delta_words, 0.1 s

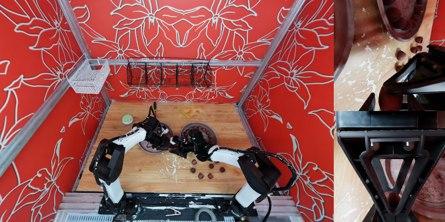R 35 764 370, -86 48 15, 18 1 98, 28. L 19 756 375, 75 64 -14, 63 -76 -11, 43. Camera 861, 0 75 66, 100 -1 0

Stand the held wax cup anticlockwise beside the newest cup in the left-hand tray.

R right 0 tipaway 0 close 5 L down 1 tipleft 1 close 19
